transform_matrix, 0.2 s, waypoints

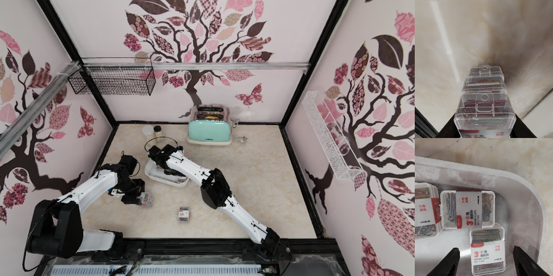R 350 76 61, 30 -18 -93, -18 -97 13, 62. L 207 248 70, -1 -17 -98, 100 -5 0, 50. Camera -117 -63 890, 64 0 -77, 0 -100 0
right matrix: 0.936 -0.177 0.303 0.350 -0.125 -0.975 -0.184 0.076 0.328 0.135 -0.935 0.061; gripper: 0.062
left matrix: 0.052 0.999 -0.012 0.207 0.983 -0.053 -0.174 0.248 -0.174 -0.002 -0.985 0.070; gripper: 0.050

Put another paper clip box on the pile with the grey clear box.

right matrix: 0.937 -0.176 0.302 0.348 -0.124 -0.975 -0.183 0.073 0.327 0.135 -0.935 0.060; gripper: 0.061
left matrix: 0.049 0.998 -0.027 0.202 0.984 -0.053 -0.167 0.250 -0.168 -0.019 -0.986 0.079; gripper: 0.063
